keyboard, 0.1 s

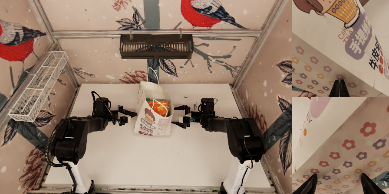R 134 782 514, -96 18 20, 2 -69 72, 72. L -79 769 519, 96 20 20, -1 74 -68, 4. Camera 909, -2 77 64, 100 2 0

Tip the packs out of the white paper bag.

R> d1 f4 w2 i2 x1 L> f4 w2 i2 x1
